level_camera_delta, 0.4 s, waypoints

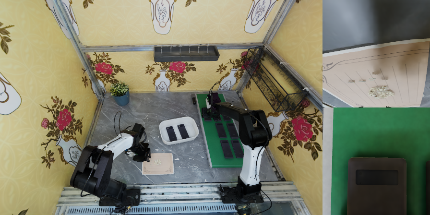R 313 824 620, 0 87 48, 100 0 0, 61. L -87 823 304, 40 91 -11, 26 1 97, 19. Camera 871, -1 77 64, 100 2 0

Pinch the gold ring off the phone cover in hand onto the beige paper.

R496466496499500500501 L500500500500500500501
